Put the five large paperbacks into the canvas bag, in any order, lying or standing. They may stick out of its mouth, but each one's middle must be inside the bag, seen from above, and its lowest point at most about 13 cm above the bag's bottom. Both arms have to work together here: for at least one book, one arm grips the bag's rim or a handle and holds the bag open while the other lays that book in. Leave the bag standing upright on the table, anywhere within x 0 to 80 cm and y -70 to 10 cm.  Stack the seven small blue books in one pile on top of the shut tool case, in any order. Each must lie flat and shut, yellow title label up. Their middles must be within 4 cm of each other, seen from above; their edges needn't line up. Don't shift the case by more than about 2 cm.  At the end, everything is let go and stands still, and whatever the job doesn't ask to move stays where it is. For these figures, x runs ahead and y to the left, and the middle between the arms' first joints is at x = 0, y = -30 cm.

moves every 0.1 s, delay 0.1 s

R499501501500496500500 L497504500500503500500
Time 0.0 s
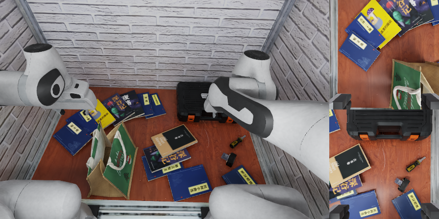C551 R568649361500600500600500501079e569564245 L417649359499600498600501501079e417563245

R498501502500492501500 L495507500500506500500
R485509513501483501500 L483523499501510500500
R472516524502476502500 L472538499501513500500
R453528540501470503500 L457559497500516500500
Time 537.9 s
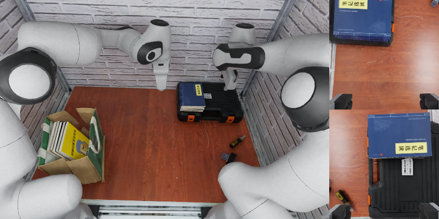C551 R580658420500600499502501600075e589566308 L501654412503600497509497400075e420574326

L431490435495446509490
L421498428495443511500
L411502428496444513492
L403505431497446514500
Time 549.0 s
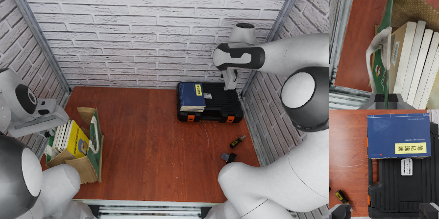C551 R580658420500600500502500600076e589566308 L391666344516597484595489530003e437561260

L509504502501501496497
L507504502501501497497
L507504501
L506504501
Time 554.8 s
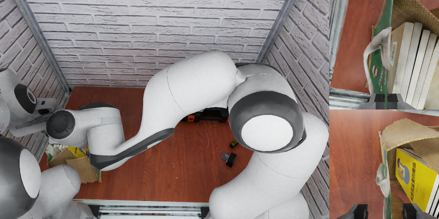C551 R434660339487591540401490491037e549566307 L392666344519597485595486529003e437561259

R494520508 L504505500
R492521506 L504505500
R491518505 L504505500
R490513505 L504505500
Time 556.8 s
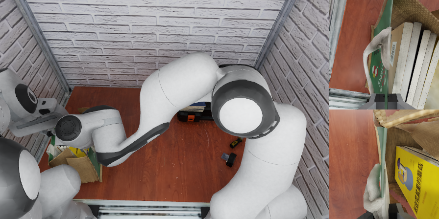C551 R432671343486591539401489490005e545572317 L393666344519597485595485529003e437561259

R501499503 L501505499
R501499503 L501505499
R501499503 L501505499
R501499502 L501505499
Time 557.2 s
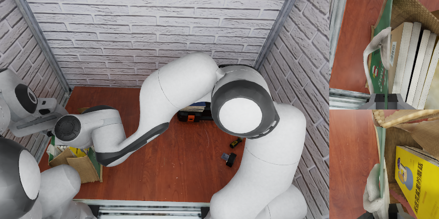C551 R432671343486591540401489491005e544572317 L393666344520597486595485529003e437561259

R503497502 L500504499499500501498
R505494502 L500503499499500502498
R507491503 L500502499498500503498
R509489503 L500502499498500503498
R511487503 L500501499498501504498
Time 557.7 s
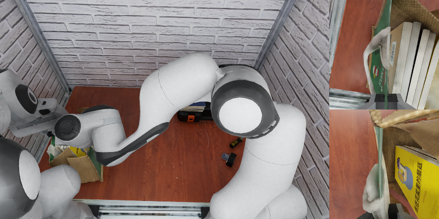C551 R432671343486591540401489491005e544572317 L393666344520597486595485529003e437561259

R511485502 L499499500498501504497
R512483502 L497498500499500504497
R512481502 L495496500499500505497
R512481502 L494496500499500504497
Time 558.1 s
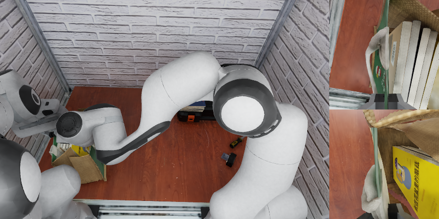C551 R433671344487592537401489493005e546572317 L395667344518597484595487529004e437561259

R510482501503499500496 L494495499499500504497
R509483501504499500496 L493495499499501504497
R508483501504498500496 L493495499499501503497
R507483501504498500496 L494495499
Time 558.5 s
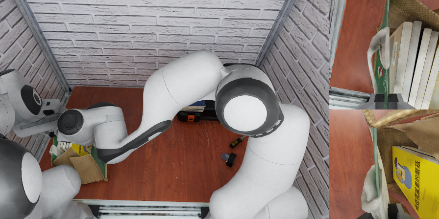C551 R434670344487592536401489493005e547572317 L394667344516597484595489529004e437561259

R507483501504498500496 L496495500
R507484501504498500496 L497495500
R505487501505499500496 L498496500
R502489501504499500496 L498497499
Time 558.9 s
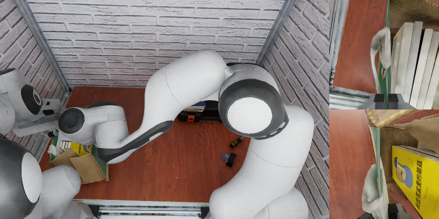C551 R436668344488592537401490492005e548570315 L394667344514598483595491529004e437561259

R500492500503500500496 L499497499
R498495500 L499497499
R497498500 L500498499
R497501500
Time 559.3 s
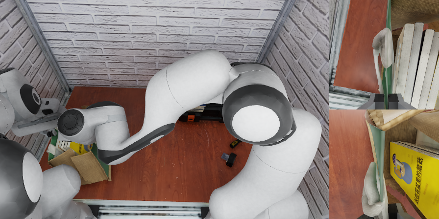C551 R437666345488591540401490492004e548568311 L393666344514597483595491529004e438561259

R497502499
R497502499
R497502499
R497502499
R501500500 L504498501501501500496
R505498500499501501497 L508496502501501501496
R512496500499502501497 L514496504500503502496
R519495501500503501497 L520495506500504502496
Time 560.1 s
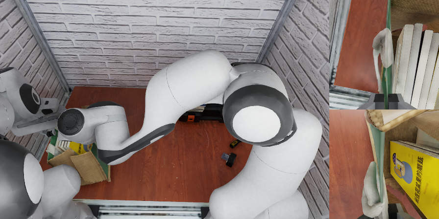C551 R437665344487591540401490492004e549568311 L393666344514598483595491529004e438562259

R526496502501503500497 L526497508500504503496
R530496503502504499497 L529499509500504503496
R532497504503504498497 L530500509500504503496
R533497504504504498497 L530501509500504502496
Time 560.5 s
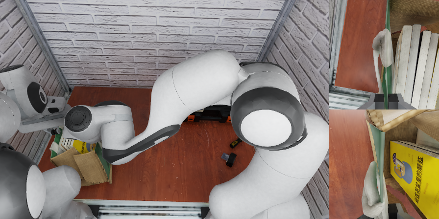C551 R442665344487592537401488497004e552565307 L398665346510598482597495524004e439562257

R532498504504504498497 L529502509500503501496
R531499504505504498497 L528502509501503501496
R524499505505503498497 L522502507
R519502505505502498497 L518505507
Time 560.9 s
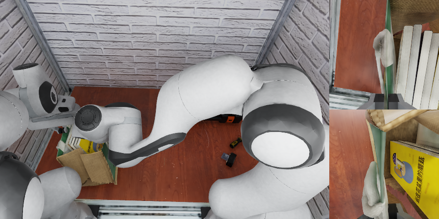C551 R448665344489592536401488500004e554562299 L404665347506598481598498520004e439563255

R515504505505501498497 L516507506501500499496
R511507505504501498497 L513510506
R508509506503501499497 L512512506
R506507506 L511512506
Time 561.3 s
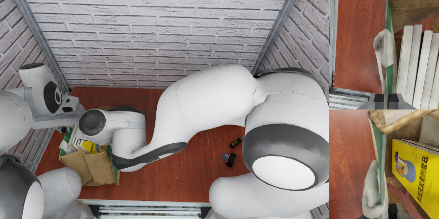C551 R452666344490591539401489501004e553561292 L406665348504598480598500518004e439563255

R505509505 L510514505502499498496
R504511504 L510516505502499497496
R503511503 L510516504501499497496
R502512503 L510518504501499497496
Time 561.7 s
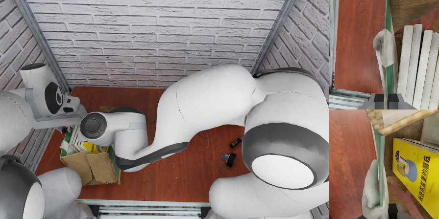C551 R453667345491590542401490501004e553561292 L406665348503598481598500518004e439563255

R502514503 L510520504501499497496
R503514503 L510520504501499497496
R504514503497501499497 L510520504501499497496
R505513503496501499497 L510520504501499497496
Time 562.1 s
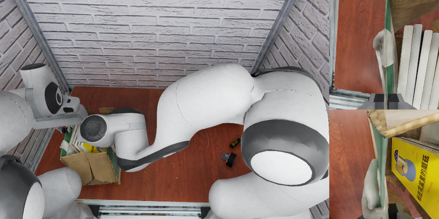C551 R452667344490589544401489500004e552561293 L406665348503598481598500518004e439563255

R505513503497501499497 L510520504501499497496
R505513504497502499497 L510519505501499497496
R505513504497502499497 L508516505
R506512504497502499497 L507513506
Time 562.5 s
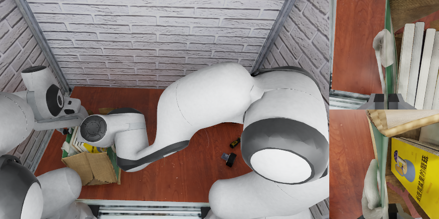C551 R452668344490589543401488500004e553561294 L407667348504598481598500518004e439563255

R506512504497502499497 L507511506
R506512504497502499497 L507511506
R506512504497502499497 L507511506
R504508502497502499514 L504507504500499498514
R502503501497502499507 L502503501500499498505
R502503501497502499529 L502503501500499498523
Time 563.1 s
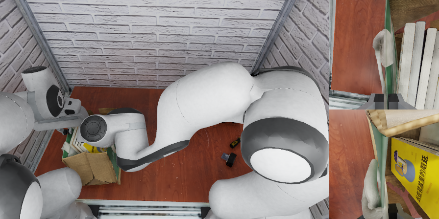C551 R452668345490589543401488500009e553561294 L407668348504598481598500518009e439562255

R501504498496501499520 L502502502500499498515
R501506495496500498513 L502501503500499498512
R501507494496500498500 L502501503
R502507493496499498500 L502501503
